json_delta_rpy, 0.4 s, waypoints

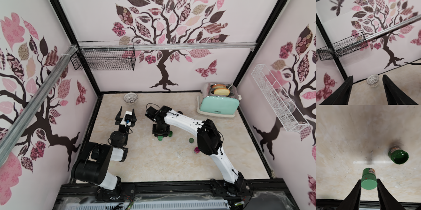R 295 58 69, -1 5 -100, -3 -100 -5, 34. L 369 245 255, 95 -10 30, 2 -93 -37, 61. Camera -125 74 890, 64 -1 -77, -2 -100 -1

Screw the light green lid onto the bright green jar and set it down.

{"right": {"position": {"x": -1.7, "y": 2.6, "z": -22.2}, "rotation": {"roll": -3.2, "pitch": 0.4, "yaw": 3.5}, "grip": 0.22}, "left": {"position": {"x": 3.7, "y": -0.4, "z": -14.8}, "rotation": {"roll": -0.3, "pitch": 2.2, "yaw": -0.6}, "grip": 0.69}}
